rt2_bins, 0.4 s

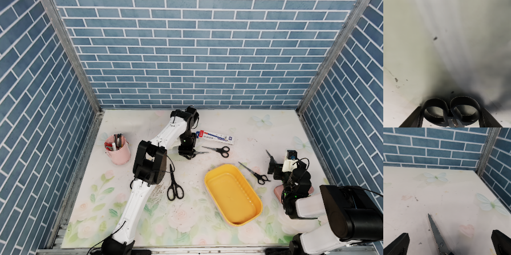R 358 -338 99, 96 -16 -23, -13 -98 14, 88. L 452 62 14, -4 -18 -98, 98 -18 0, 59. Camera -118 78 887, 64 -2 -77, -1 -100 2

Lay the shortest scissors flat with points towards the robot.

0 135 144 125 114 153 135 147 123 130 162 125 121 121 99
